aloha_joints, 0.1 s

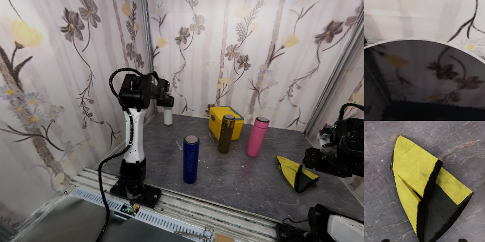R joints -8 36 35 -47 1 0, 211 -334 155, 65 -10 -75, -15 -99 0, 50. L joints 9 112 85 -7 0 -1, 558 386 179, 82 13 -55, 15 -99 -1, 63. Camera -283 25 536, 84 25 -48, 29 -96 0
[0.154, 1.947, 1.477, -0.124, -0.005, -0.025, 0.63, -0.145, 0.631, 0.605, -0.819, 0.010, 0.003, 0.49]

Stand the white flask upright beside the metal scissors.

[0.156, 1.928, 1.484, -0.110, 0.003, -0.022, 0.22, -0.145, 0.631, 0.605, -0.819, 0.010, 0.003, 0.50]
